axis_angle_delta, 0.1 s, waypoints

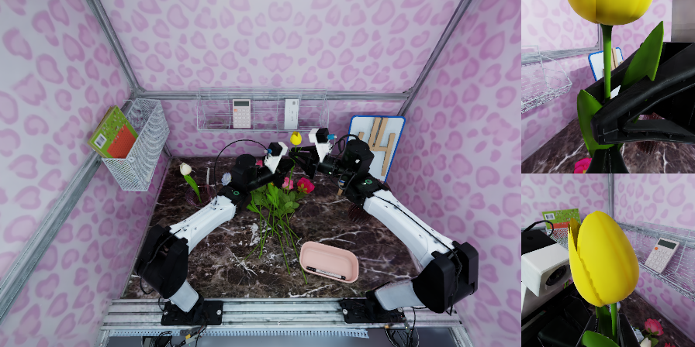R 380 -38 396, 51 86 -3, 86 -51 -5, 16. L 381 -39 351, 49 -87 1, -87 -49 1, 3. Camera -103 68 885, 63 0 -77, -1 -100 -1

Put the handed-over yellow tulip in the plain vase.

right position: 0.2 0.0 -0.2; rotation: 0.94 0.12 0.31 0.7; gripper: 0.0
left position: 0.0 0.0 0.0; rotation: 0.34 -0.63 0.70 0.5; gripper: 0.0
